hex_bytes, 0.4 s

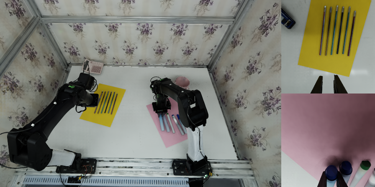R 128 842 414, 4 96 -26, 99 -1 12, 13. L -261 714 427, 1 93 36, 100 0 -2, 15. Camera 868, 0 82 57, 100 -1 0

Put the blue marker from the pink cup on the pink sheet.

8137F97FF7FD820802B74800800800800800800D21
